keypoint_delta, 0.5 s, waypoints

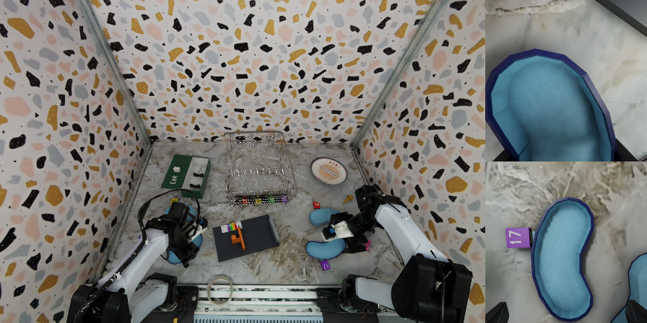R 358 769 283, -30 95 -5, -23 -2 97, 91. L -193 823 260, 12 99 8, 73 -3 -69, 68. Camera 870, 1 77 64, 100 -2 0

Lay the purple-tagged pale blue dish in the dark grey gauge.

R498498493494495494492500493 L496502497496497500560491517
